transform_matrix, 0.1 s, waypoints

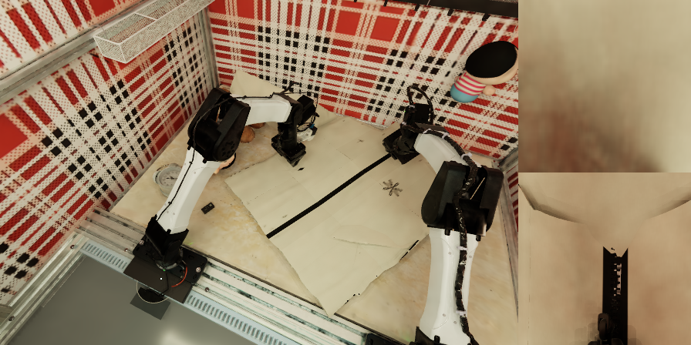R 625 -201 26, 55 2 -84, -49 -81 -34, 9. L 453 128 18, 13 -8 -99, -50 -86 0, 58. Camera -116 -7 700, 55 24 -80, 40 -92 0
right matrix: 0.679 -0.488 0.549 0.625 -0.593 -0.805 0.017 -0.201 0.434 -0.337 -0.836 0.026; gripper: 0.009
left matrix: 0.855 -0.503 0.127 0.453 -0.497 -0.865 -0.076 0.128 0.148 0.002 -0.989 0.018; gripper: 0.058

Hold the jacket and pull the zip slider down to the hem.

right matrix: 0.682 -0.489 0.544 0.600 -0.592 -0.806 0.017 -0.186 0.431 -0.334 -0.839 0.026; gripper: 0.000
left matrix: 0.856 -0.502 0.125 0.453 -0.497 -0.865 -0.074 0.130 0.146 0.001 -0.989 0.018; gripper: 0.018
